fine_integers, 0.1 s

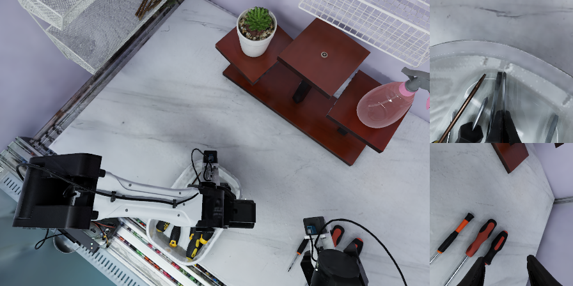R 271 -240 143, 71 -14 -69, 50 -58 64, 47. L 235 69 24, 35 24 -90, 54 -84 -2, 3. Camera 148 -5 759, 26 17 -95, 57 -82 0
27083,-24023,14302,22815,10770,8654,4674,23469,6926,2386,-28198,-8140,-6222,260

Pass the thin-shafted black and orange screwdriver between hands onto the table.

28179,-24084,15555,21264,12018,9721,4742,24223,7985,6163,-26154,-7654,-10038,0
